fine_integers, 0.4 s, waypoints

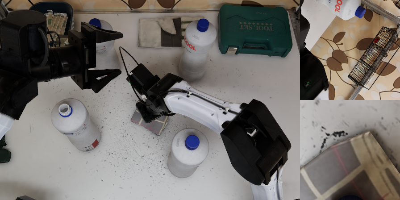R 323 -2 29, 20 11 -97, 50 -87 0, 30. L 319 75 363, 42 -82 -40, 59 -10 80, 76. Camera -1 -2 854, 40 1 -92, 0 -100 -1
32316,-202,2937,-29591,-7916,-3413,2960,31864,7452,36259,17563,9270,-190,7561

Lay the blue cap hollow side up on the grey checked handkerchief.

32449,-171,3009,-29582,-7907,-3402,6876,31854,7441,36261,17591,9326,-156,7596
